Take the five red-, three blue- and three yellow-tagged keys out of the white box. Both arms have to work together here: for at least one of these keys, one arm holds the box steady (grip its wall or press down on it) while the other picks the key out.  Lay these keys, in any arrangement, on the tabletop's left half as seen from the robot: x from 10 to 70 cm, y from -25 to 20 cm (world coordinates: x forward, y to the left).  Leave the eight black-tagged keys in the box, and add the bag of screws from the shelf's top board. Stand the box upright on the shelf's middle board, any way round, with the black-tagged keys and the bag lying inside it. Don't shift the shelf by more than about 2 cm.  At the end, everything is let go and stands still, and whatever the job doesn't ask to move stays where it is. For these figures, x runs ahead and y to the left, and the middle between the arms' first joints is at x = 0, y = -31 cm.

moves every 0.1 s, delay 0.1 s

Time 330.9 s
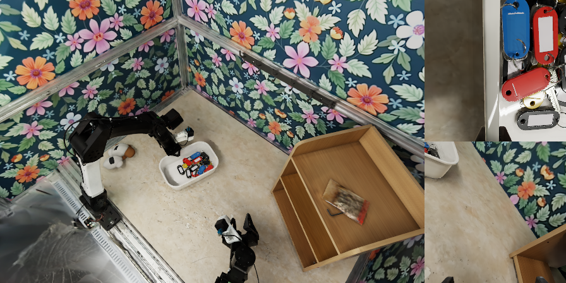C556 R526717319510527596575435511061 L464741393528596495546482413006

R458507519482472475493 L496498480495509499500
R457507518482472475495 L497498483496506499500
R458509516481472475493 L497498483496505499532
R459512515480472475495 L497498484496504499532
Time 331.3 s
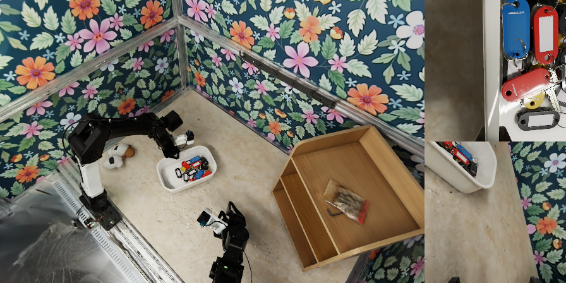C556 R513715327492540591550422538052 L464742391528596492539481410011

R461514513480473475493 L498497487497503499520
R462514512480473474495 L502494496
R463514511480474474493 L502475501
R464513510480474474495 L501460502
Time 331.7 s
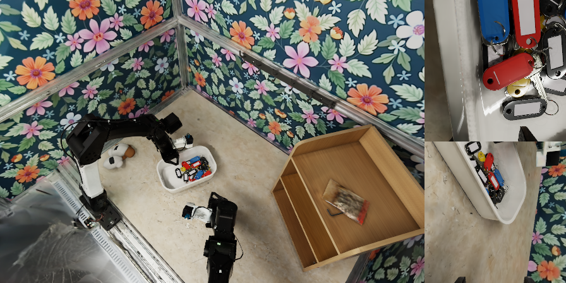C556 R500714335479556580516421560044 L462741386527595487536477409036

R465517511481475475494 L503447499
R466522513481476475500 L506440497504499499500
R474533513485482481500 L511456480509499500500
R481541514488488487500 L514476467513497503500
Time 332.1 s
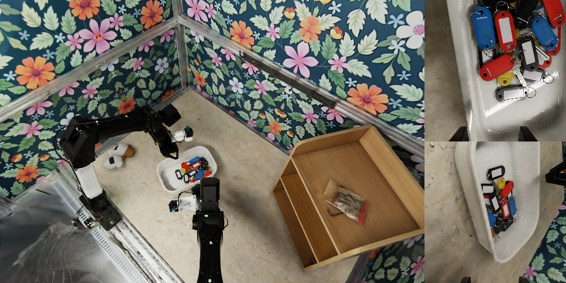C556 R488715343476571566482430569037 L464726385530595490533479408037

R493534505491494492500 L517491461516495505500
R497519501495497496500 L518499465519492505500
R498503500498498498500 L513502488516490503500
R497498500 L508501507512489500500
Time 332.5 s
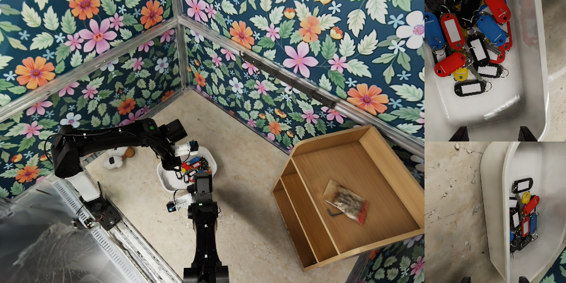C556 R486725346478579558472438574037 L470721367526597498527491404037

R497498500 L504499520509489499500
R497499499 L503499520507491498500
R497500499 L503499517506493498500
R497501498 L503499515505493498500
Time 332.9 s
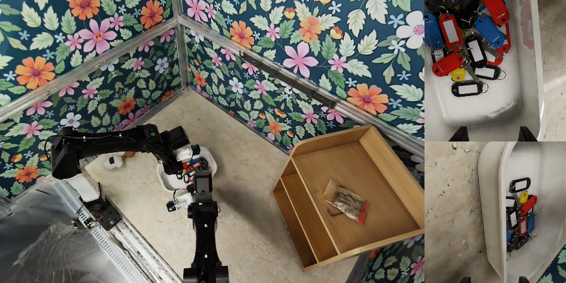C556 R485724346478579558471438573037 L470721366525597504531496405037

R499501499 L503499512504495498500
L502499508503497499500
L501500504
hold
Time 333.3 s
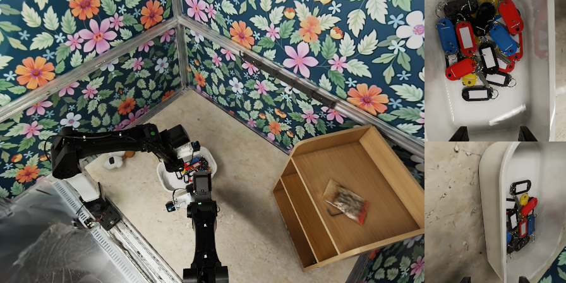C556 R485724346478579557471439573037 L471721370526596510536500407037

hold
hold
hold
hold
hold
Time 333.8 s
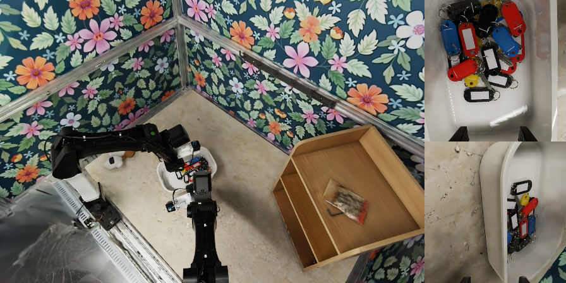C556 R485725346478579557471439574037 L471721370526596510536500407037

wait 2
R500506508501499500500 L501504503498486500500
R500511517501497500500 L502507507496472501500
R501515524501496500500 L503509510495459501500
R500514527502495500500 L505512512495453502500
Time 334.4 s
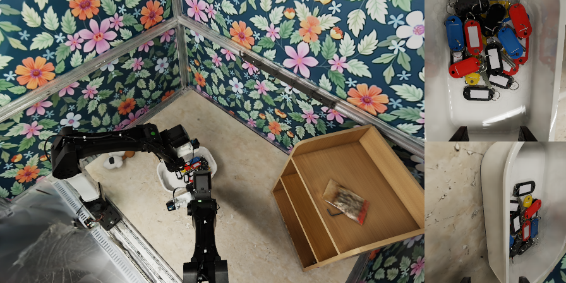C556 R485728348478580555469440574037 L471722371525596512549498413037

R498512525503495501500 L506511513495450502500
R496512522503496501500 L505509514495449501500
R494514519503497501500 L504509512495448502500
R493515518503498501500 L502510512495448502500
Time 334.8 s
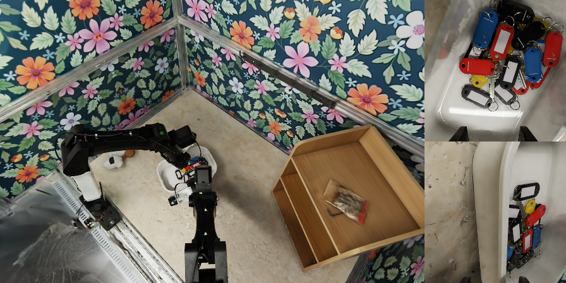C556 R484734355476581554466441573037 L473725376517597517583495445037

R496509513503499502500 L502511511495448503500
R496502509503499502500 L500512511495448503500
R497496506503499501500 L498512510494448504500
R497495505503499501500 L497512511494447505500
